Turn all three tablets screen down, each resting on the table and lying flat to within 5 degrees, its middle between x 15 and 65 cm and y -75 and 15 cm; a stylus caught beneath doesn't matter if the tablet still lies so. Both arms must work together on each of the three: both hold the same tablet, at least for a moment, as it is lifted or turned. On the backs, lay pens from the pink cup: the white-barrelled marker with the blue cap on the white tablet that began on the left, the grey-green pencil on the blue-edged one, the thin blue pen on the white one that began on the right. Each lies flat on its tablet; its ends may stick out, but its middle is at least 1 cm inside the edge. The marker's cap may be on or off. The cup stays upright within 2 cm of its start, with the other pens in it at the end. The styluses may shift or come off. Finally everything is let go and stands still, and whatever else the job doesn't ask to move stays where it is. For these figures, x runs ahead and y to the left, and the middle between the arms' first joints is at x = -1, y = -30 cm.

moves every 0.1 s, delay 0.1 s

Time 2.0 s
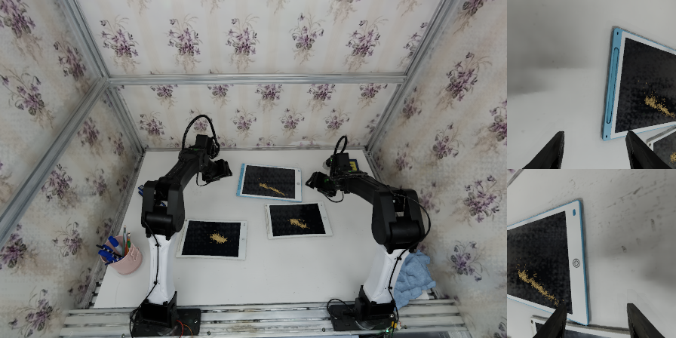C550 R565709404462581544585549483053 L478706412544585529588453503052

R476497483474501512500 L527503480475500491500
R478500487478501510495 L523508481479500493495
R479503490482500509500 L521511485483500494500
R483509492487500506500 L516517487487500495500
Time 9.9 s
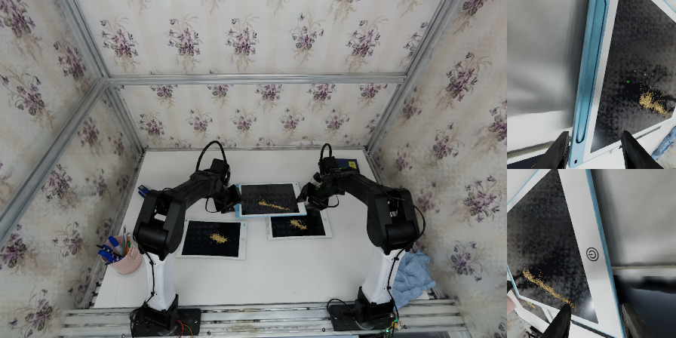C550 R552712382452587512583550476047 L492712378550586512581449529046

R473475484507489512500 L522469489510499490500
R473475483506490512500 L522469489510499490500
R473476483506490512500 L522470490510499489500
R473476486506490513500 L522470493510500489500
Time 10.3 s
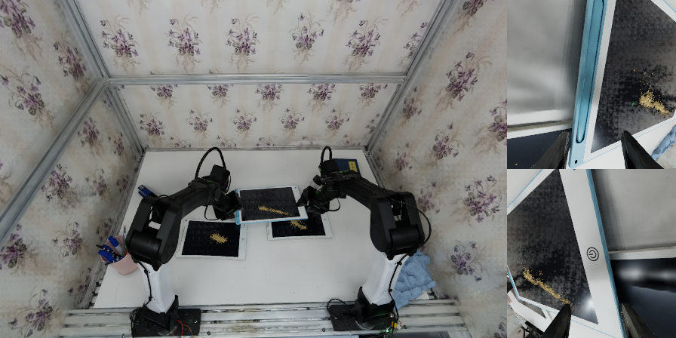C550 R552711377452587511584550479047 L492712370549586514580449532046

R474477488506491513500 L522470496511501489500
R476484493507492512500 L521477502511502490500
R478491495507493511500 L519485505512502491500
R481498497506494509500 L516494507510501492500
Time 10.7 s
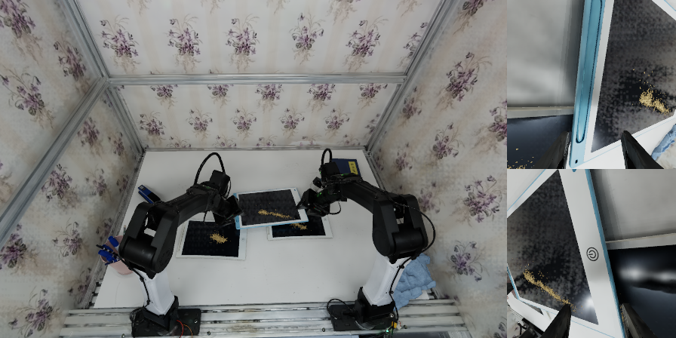C550 R552712375451587511585550481047 L492712367549586515579449533046

R484502497505494508500 L512499507509501494500
R489503497504495506500 L507502505507500496500
R494506495502495504500 L502506502504500499500
R503499495501496503500 L493499500
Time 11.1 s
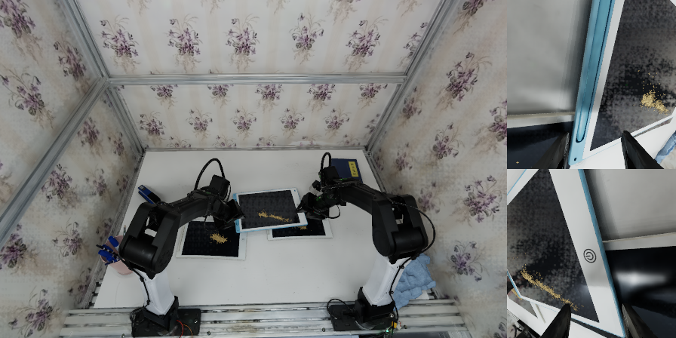C550 R552715373451586512584551483047 L491716366549585517579448532046

R513491496500496503500 L483492498502500500500
R511488504500497504500 L485488506
R507485514501499504500 L489484514503500498500
R501483530502499505500 L495480529504500496500
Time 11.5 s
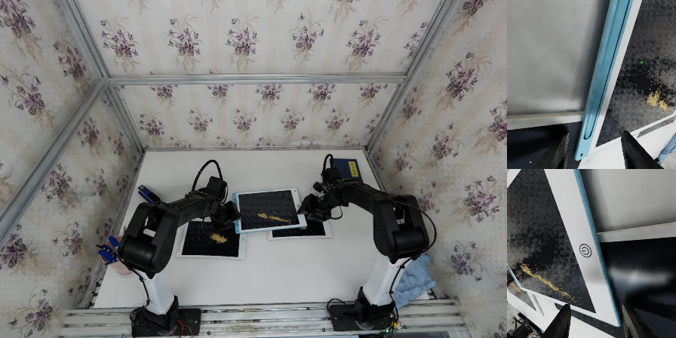C550 R553714373448585510583553484047 L488716365549586515579448532046

R497485538502498506500 L498479542505501494500
R499491528501498505500 L498486534503501495500
R502494528501499504500 L494492532503500496500
R503495530501499505500 L493494532502500496500
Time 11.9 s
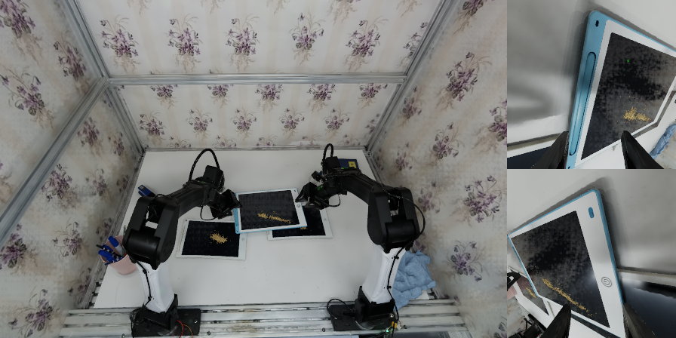C550 R551711384444582510581557485047 L488713376554582518577443531046

R502494535502499505500 L493493537504500496500
R503498535503499504500 L493495539505499496500
R502501529503499504500 L493497533505499497500
R502502523502499503500 L495498526504500497500
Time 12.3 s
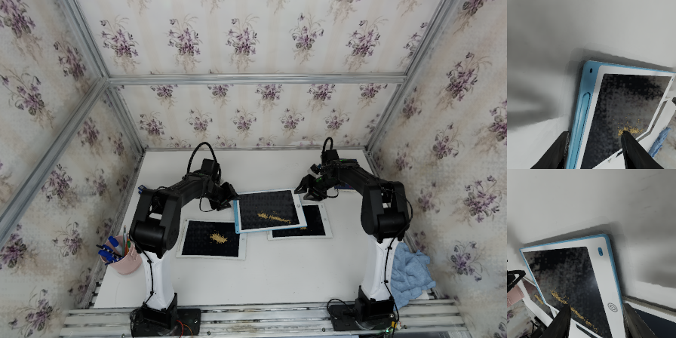C550 R551711395441580512579560486047 L487713387556580520574440530046

R502505517502500502500 L496499521504500498500
R502506515503500502500 L497500518504499498500
R504507511503500501500 L498502514504499499500
R504508511504500501500 L498503512504499499500
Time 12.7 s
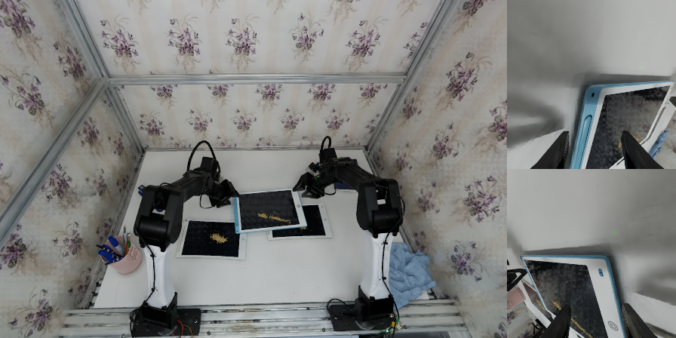C550 R550714398440579511578561486047 L486716390557580520574440530046

R505507510504500501500 L497503512505499499500
R505504509504500501500 L497500511505499499500
R505506506 L496501509504499499500
R505509504 L496503506503499499500
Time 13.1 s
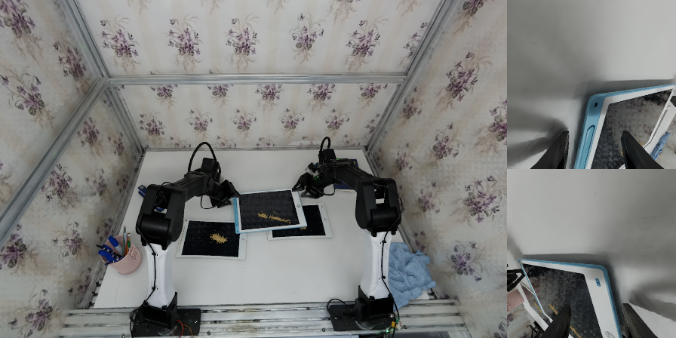C550 R550715399440579513578561487047 L486717392557579521573439530046

R505509503 L496504505
R506510501 L495506503
R506510501500500500500 L495508502501499500500
R506508501 L495508501
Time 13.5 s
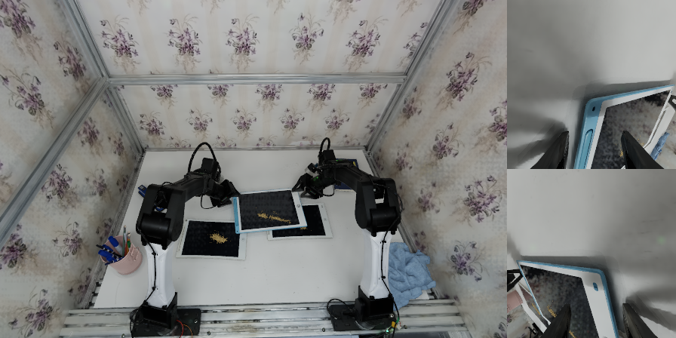C550 R550717399440579513578561487047 L487717392559578522573437528046

R506507502 L494508500
R506505502 L494508500
R505505502 L494508500
R505505502 L494508500
R506505502 L494508500
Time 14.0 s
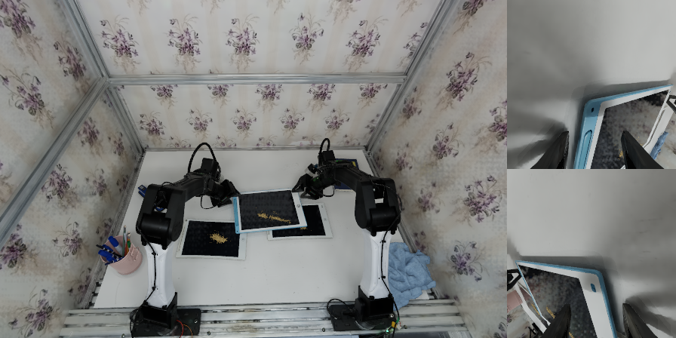C550 R550717399440579513578561487047 L487717393559577522572437528046

R505505502 L494508500
R504505501 L494508499499499503500
R503505500 L495508499499499503500
R503505499 L495508499499499503500
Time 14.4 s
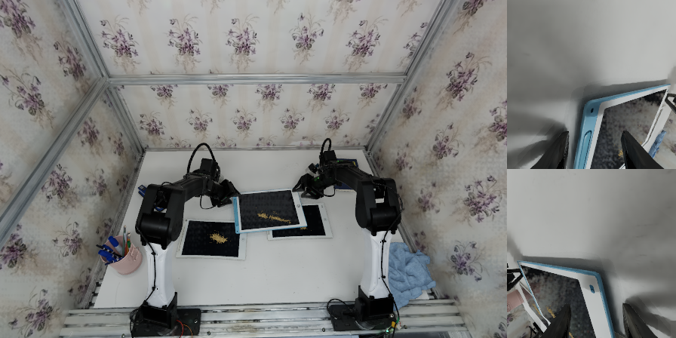C550 R551717400439578514577563488047 L487717393560576523571435527046

R503505499 L495508499498499503500
R503505499 L495507499498499503500
R502505499 L495507499498499503500
R502505499 L495507499498499503500
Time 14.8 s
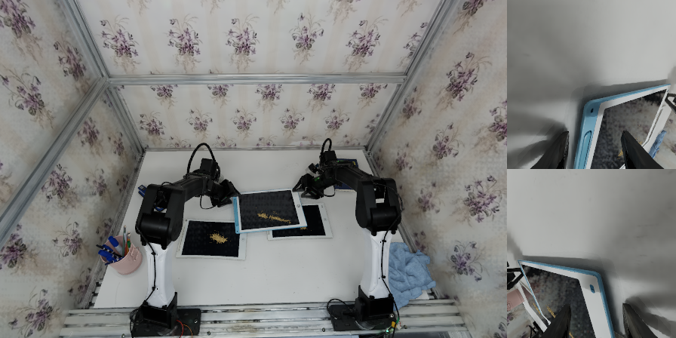C550 R551717400438577514576563488046 L487717393560576523571435527046

R502504499 L495508499498499503500
R502504499 L495507499498499503500
R502504499 L495507499498499503500
R502504499 L496507499498499503500
R501504499 L496507499498499503500
R502504499 L495507499498499503500
R502504499 L496507499498499503500
R502504499 L496507499498499503500
R500507498 L497508496499497503500
R499509497500499499500 L498510494499496503500
R496511496 L501514493499496503500
R494513496 L504517493497497503500
R493513496499500497500 L505517494496498504500
R491513495498500497500 L506517493495498504500
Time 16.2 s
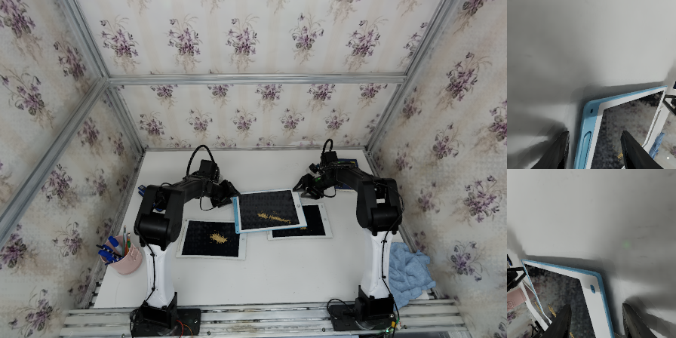C550 R551717400436575515575566490046 L487717393561575526570434527045

R489513493497500497500 L508517492495499504500
R487512492496500497500 L511516491495500503500
R486512490495499497500 L512516490494500503500
R485512488494499498500 L513515490494501502500
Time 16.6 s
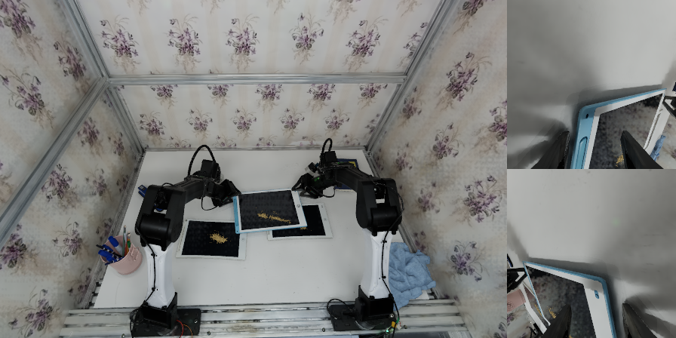C550 R549717402436575517575566491046 L488717395560575528570434526045

R485511486493499498500 L513514488493501501500
R485510485493499499500 L514513488493501501500
R482507486494498501500 L517508489495503499500
R478504487496496502500 L521504492498504498500
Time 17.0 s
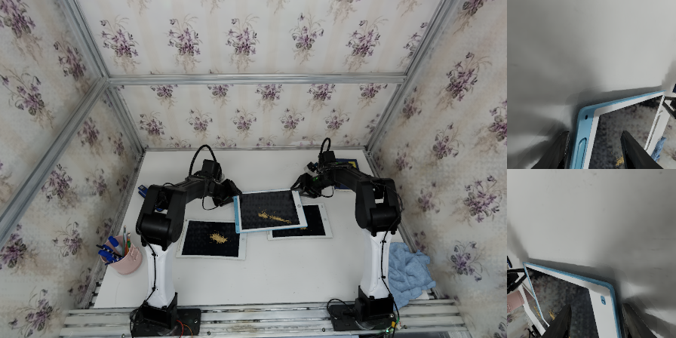C550 R549717402436575518575565492046 L488717395559575529570434526045

R481498487502493507490 L519497492505507495490
R484493488509491511490 L517490492512509491490
R482485486514488515486 L518482491518512488486
R479477486517485518491 L521473491522515486491
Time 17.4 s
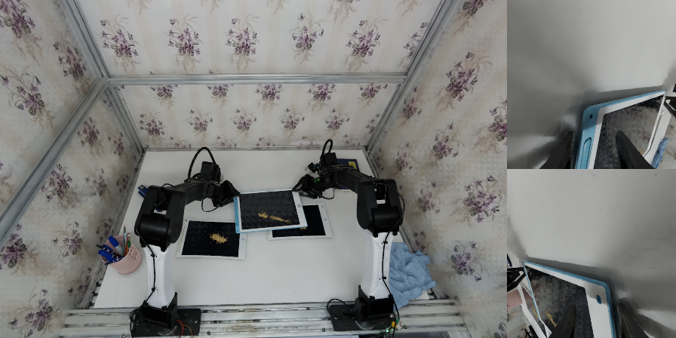C550 R550718401434571522573568499033 L487718394561572534570431520032

R479470484518483520490 L521466489524517485491
R478463482519481521495 L523459487526519484495
R480461483516483518500 L521458487522518486500
R483459486514486515500 L518457491519516488500
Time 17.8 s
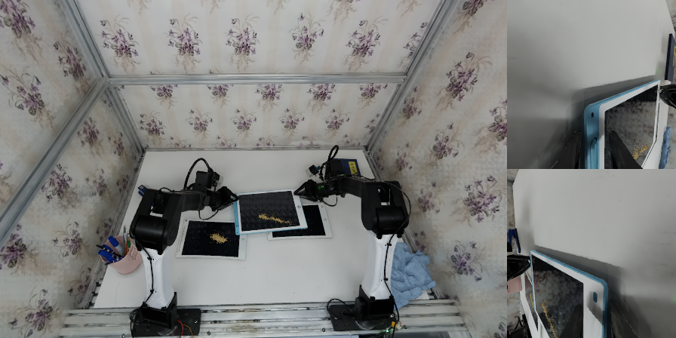C550 R549718398424560524564575516023 L488718390569562539566425502023

R487458490513488512500 L516456494517514489500
R489458493512490511500 L514456495515512490500
R489458496510492510500 L515457497513510491500
R489458498509494509500 L515457500512509491500
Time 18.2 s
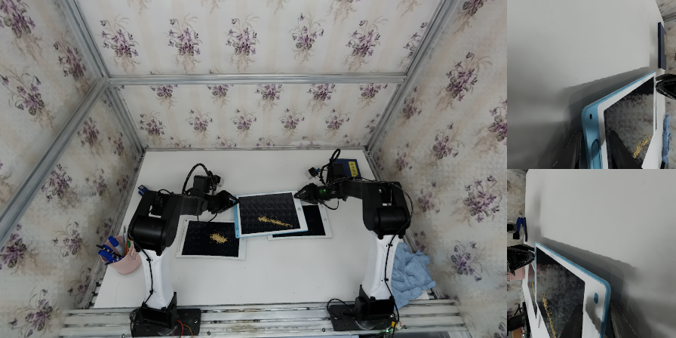C550 R549718395420556522560576523023 L488718388572558537564424494023

R488458499508494509500 L515457502512508492500
R488458500508495509500 L515457503511508492500
R488458501508495509500 L515457503511507492500
R488458501507495509500 L515457503511507492500
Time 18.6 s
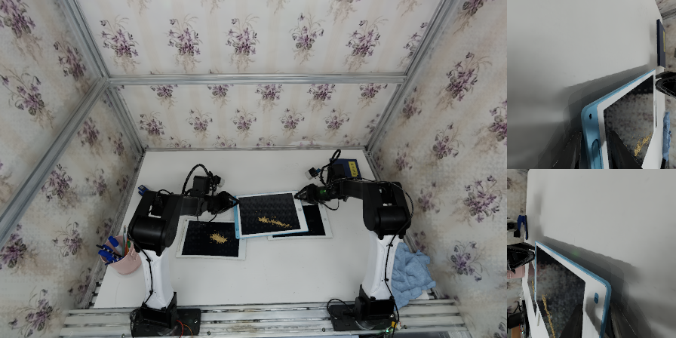C550 R549717395420556522560576525023 L488717387573558537564424493023

R489461500507495508500 L513459503510507492500
R490470500505496507500 L511468503508505493500
R492481500503497505500 L508480503506504495500
R495492501501498503500 L505490503503502497500
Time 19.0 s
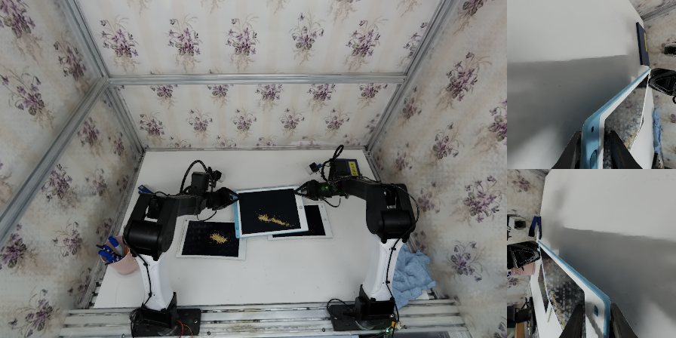C550 R547708395416549522554578531023 L491708388578550538559421484023

R497497501 L503496503
R497499500 L502497503
R497500499 L502498502
R497501498 L502499501
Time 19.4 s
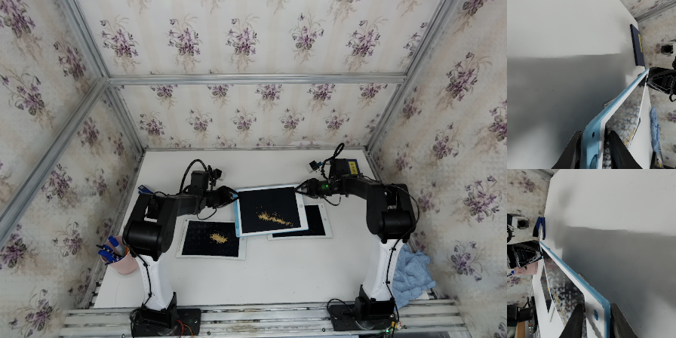C550 R547707396416549523554578532023 L491707388578549538558421483023

R497502498 L502499500
R498502498 L502500500
R498502498
R498502498
R498502498
R498502498 L502500500
R498502498
R498502498
R498502498 L502501499
R498502498 L502501499
R498502498 L502501499
R496493495505496500500 L504493495506505502500
R494484491511492500500 L507484492512508503500
R494476487518488499500 L507476488518511506500
R495469484524486498500 L507469485523513508500
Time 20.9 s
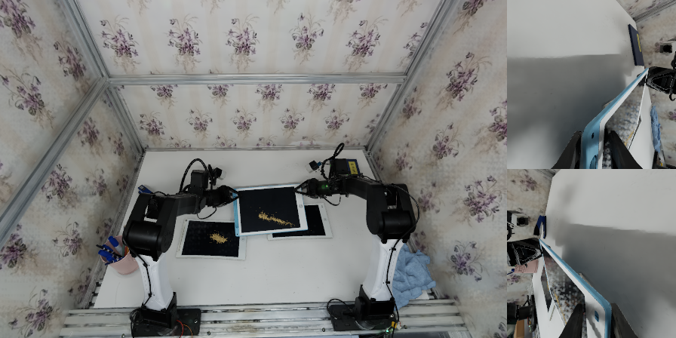C550 R547706395415548522552577535024 L491706389579548539559422478023

R496466480528486497500 L507467480525514509500
R497469478529485495500 L507472476525514511500
R497474477529486494500 L507480472523513512500
R497477477529486493500 L507485471522513513500
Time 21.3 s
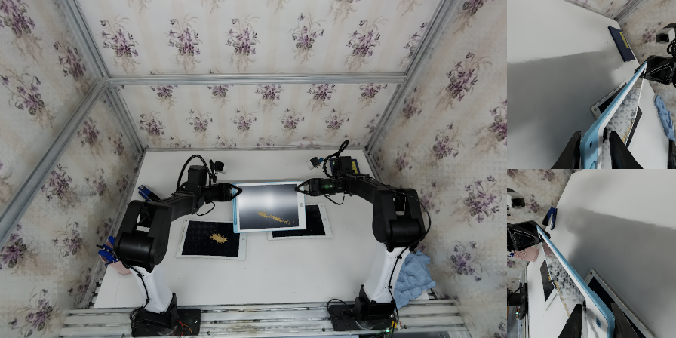C550 R546695390413544522548565559025 L492693386580543541559436451024

R498480475529485492500 L507488469522513514500
R498481475530485491500 L507489469522514515500
R498483473529485491500 L508493466522514516500
R498486472529485490500 L508496465522514517500
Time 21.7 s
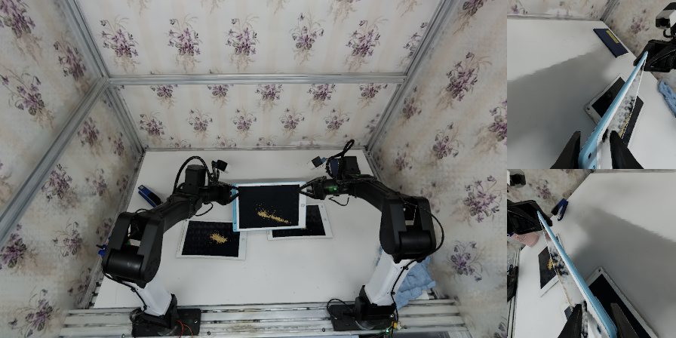C550 R546688383412542522542547578025 L493685379581541542558454433024

R498489471528484489500 L508500463521515517500
R498492470528483489500 L508503462520516517500
R500496468526483487504 L506508461518517518504
R503499467524483486500 L503513461515517519500
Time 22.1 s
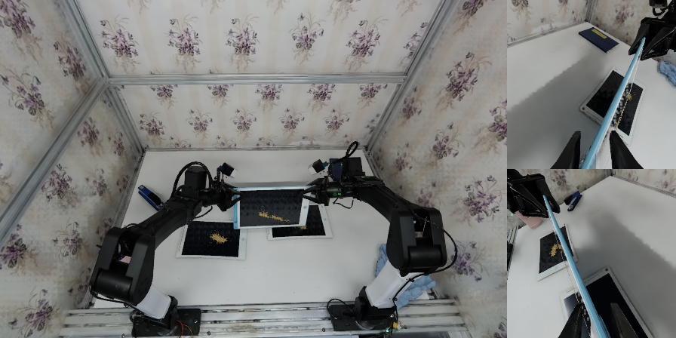C550 R545682374411542518530524592025 L497680370583541538549478416025

R507503468522484485500 L497517462512515520500
R517507471520486483500 L488521466510512521500
R519511471517486482500 L485523466508512522500
R519513470516485480500 L485525466507513523500
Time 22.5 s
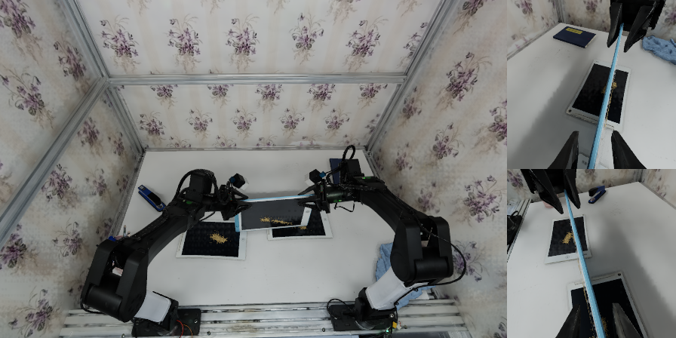C550 R542680364411544508511504599028 L501678359585545528533498405027

R519514471515486477492 L486524466506512524492
R521513472516487475492 L484523468506511526492
R523511476518490474485 L481521472508506527485
R526511479519493474487 L478520475510502528487
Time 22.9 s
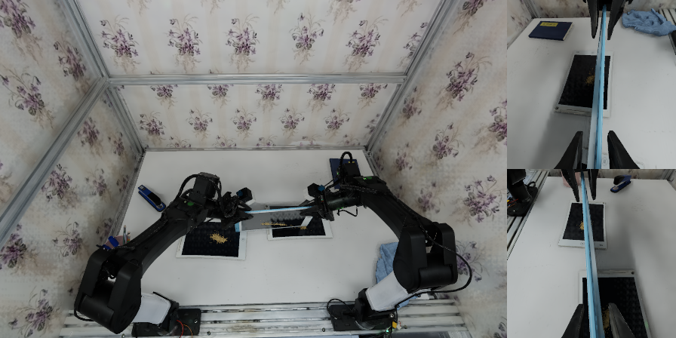C550 R542680355415553501496492600018 L503679350582554519517509402018

R526508482523499479489 L478515477515497524489
R526508483524504483493 L479509480520493519493
R522502502527508487494 L477506494522494515494
R519497523530510487495 L475503512525495514495
